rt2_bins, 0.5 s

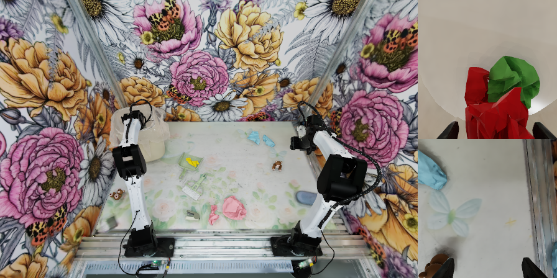R 439 -417 131, 40 -11 -91, -13 -99 7, 63. L 487 415 69, 4 2 -100, 21 -98 -1, 69. Camera -128 56 880, 64 0 -77, 0 -100 -1

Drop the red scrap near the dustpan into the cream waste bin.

0 128 128 128 128 128 128 82 128 128 128 128 128 128 63
